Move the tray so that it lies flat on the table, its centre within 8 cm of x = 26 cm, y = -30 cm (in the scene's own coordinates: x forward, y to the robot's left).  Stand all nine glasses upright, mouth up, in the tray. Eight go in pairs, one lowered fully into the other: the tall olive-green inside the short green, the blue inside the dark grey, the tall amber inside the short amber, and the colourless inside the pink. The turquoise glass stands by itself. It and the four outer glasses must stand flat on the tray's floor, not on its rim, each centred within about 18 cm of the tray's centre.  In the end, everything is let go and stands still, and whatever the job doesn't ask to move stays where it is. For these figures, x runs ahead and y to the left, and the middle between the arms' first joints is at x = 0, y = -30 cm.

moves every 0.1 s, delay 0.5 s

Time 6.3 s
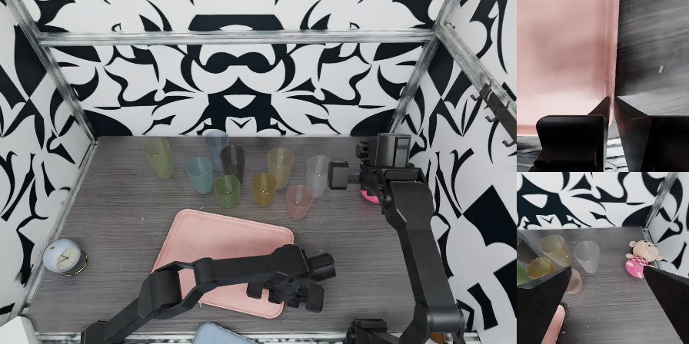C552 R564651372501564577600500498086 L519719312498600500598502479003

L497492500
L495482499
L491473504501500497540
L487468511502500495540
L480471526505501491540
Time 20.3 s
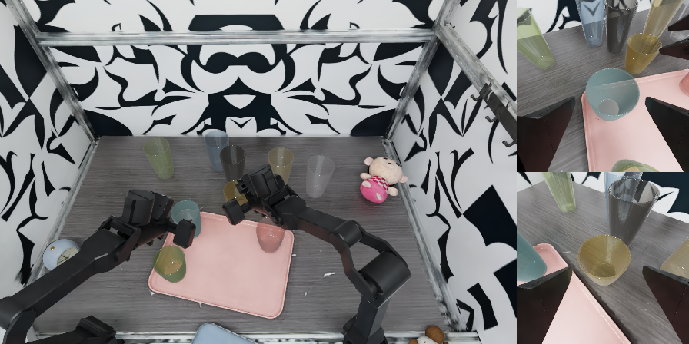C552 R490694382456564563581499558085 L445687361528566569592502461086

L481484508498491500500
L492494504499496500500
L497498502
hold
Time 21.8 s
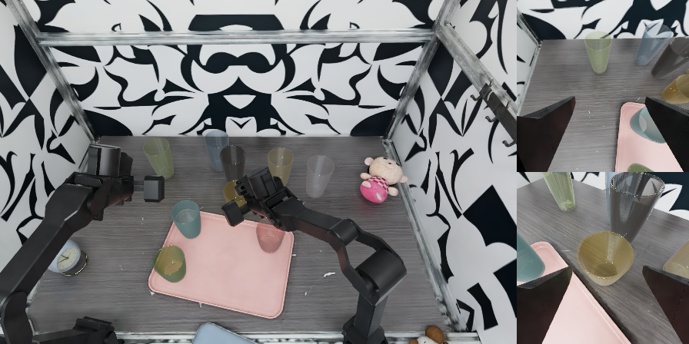C552 R489698382456564563581499558085 L423666371501572570600501497086

R494500507500500500481
R498499503500500500481
R500499500500500500488
R499498500500500501490
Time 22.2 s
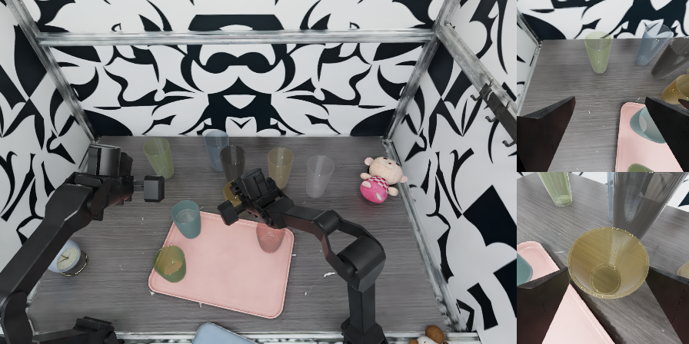C552 R485705388456564563581499558085 L423666371501572570600501497086

R500491497500499501480
R502484493500499500480
R504470486500499500480
R505460481
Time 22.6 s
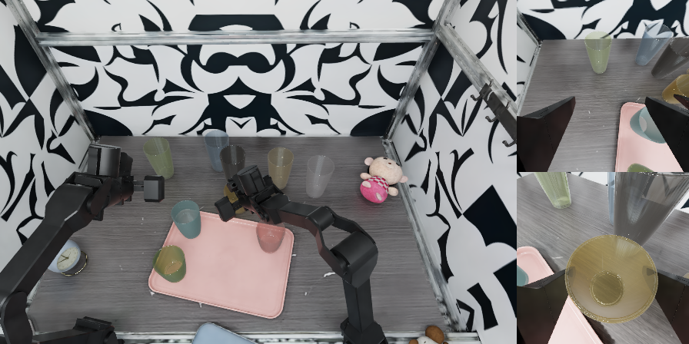C552 R483705390456564563581499558077 L423666371501572570600501497086

R507454474500497500490
R508454469500496500490
R512460459500495500490
R513466451500493500490
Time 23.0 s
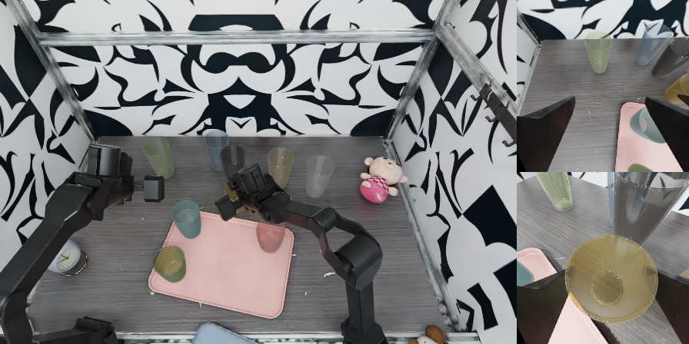C552 R484701389456564562581500558076 L423666371501572570600501497086

R515477443500491500490
R516484439500491500490
R517491436500490500490
R517493435500490500490
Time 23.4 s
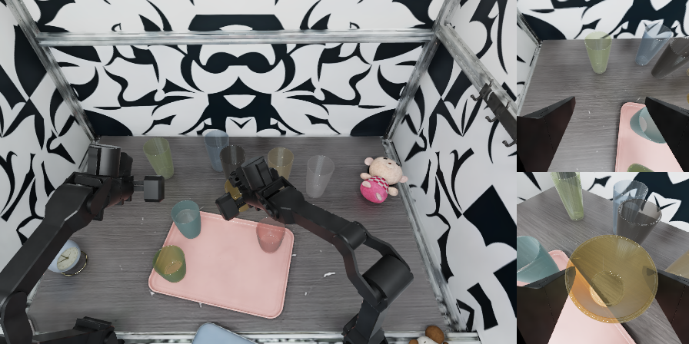C552 R487684378453564561579500561076 L423666371501572570600501497086

R516504439500490500490
R515514443500491500490
R512529456500492500490
R508538466500494500490
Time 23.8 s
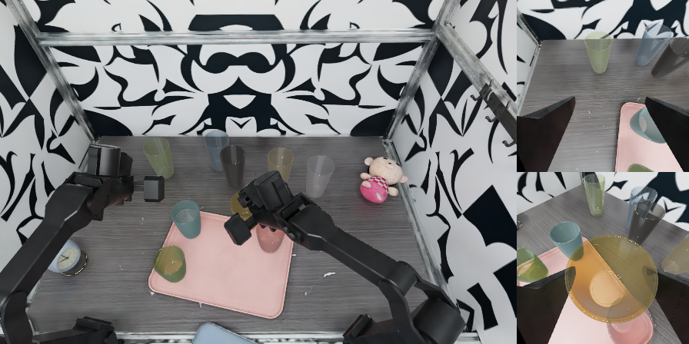C552 R493674355447564555571500570076 L423666371501572570600501497086

R505544478499496500490
R503544485500496500490
R502534492
R501524493
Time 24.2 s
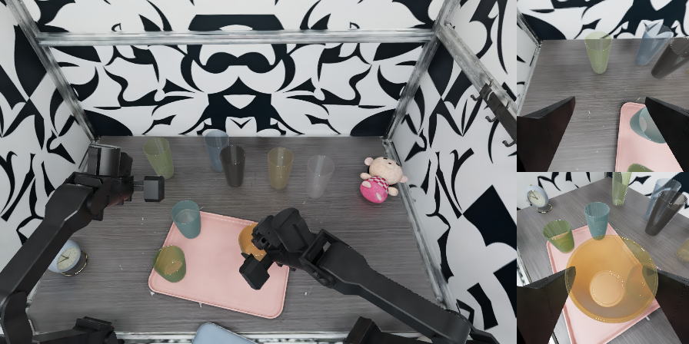C552 R499677332440564547561499579076 L423666371501572570600501497086

R500511497
R500504499
hold
hold
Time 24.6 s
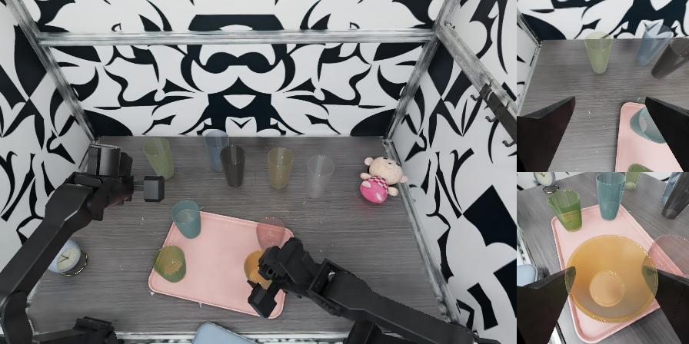C552 R501693323437565544557499582076 L423666371501572570600501497086

R500507500 L506503504
R500516500 L513504508
R500518500 L528507516
R499516500 L538509523
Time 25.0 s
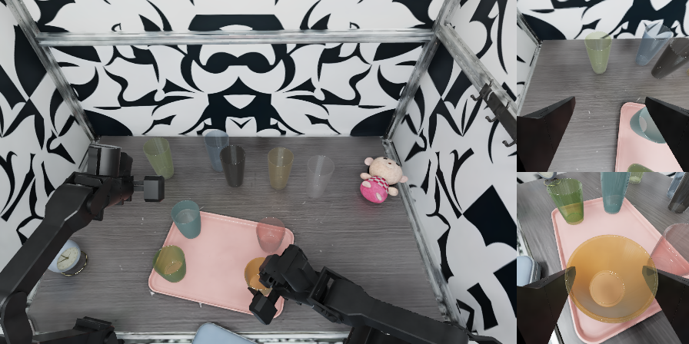C552 R501698322437564543556499583076 L423666371501572570600501497086

R500508500500499500514 L549512529500501499500
R501503500500499500510 L554513533
R500500500500500500509 L558514535500502499500
L557514534
R506498495 L556514534
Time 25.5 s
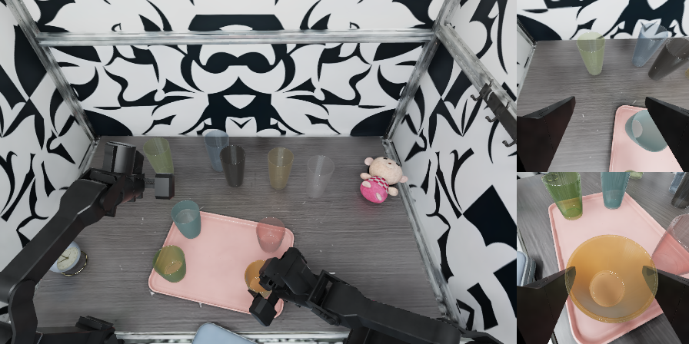C552 R501703322437564543556499583076 L430668375501572569600502497086

R513495491 L556513534501501500500
R517486489 L551512531
R517476489 L545511527
R516471504500504500500 L532507519
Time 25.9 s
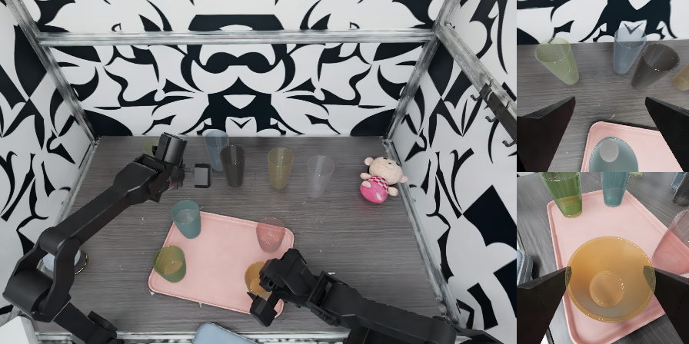C552 R501704322436564543555499583086 L452674388502572569600502495086

R517471518500508500500 L522505513500501499500
R521473536500513500500 L509502507
R526476546500516500500 L503501502
R528479552499519499500
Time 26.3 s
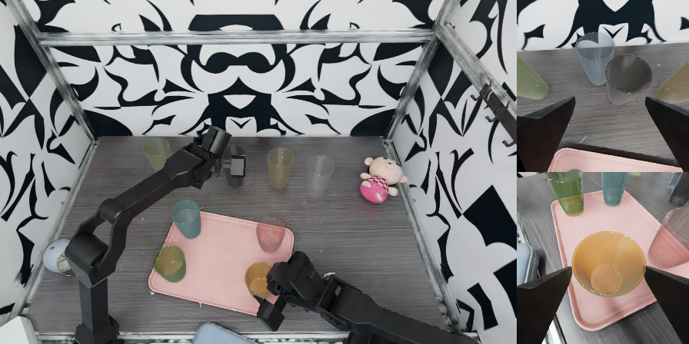C552 R506700319437564543555499583085 L473680401503572570600502494086

R528480553499519499500
R529480554500519500500
R530481554500520500500
R529480553500520500500
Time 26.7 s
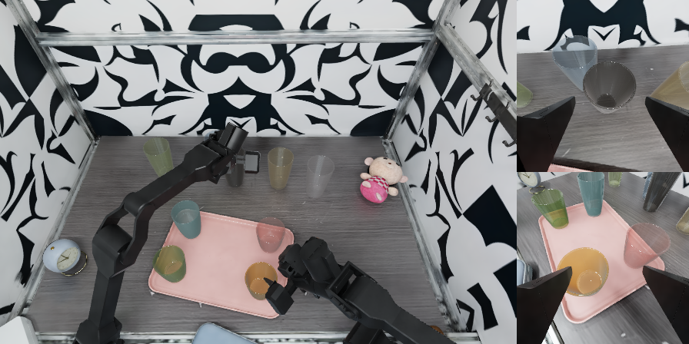C552 R514689328443564551567499575085 L480683406503572570600502493086

R529479553500520500500
R527482548499518500500
R523484542499515500500
R516489530499511500500
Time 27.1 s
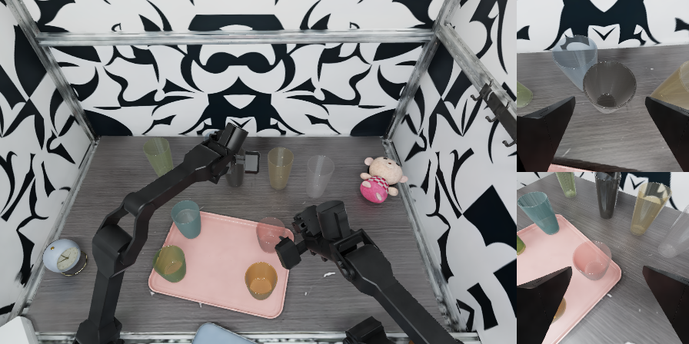C552 R525681349459565564584499555085 L480683406503572570600502493086

R511491520500508500500
R505498509500504500500
R502500503
hold
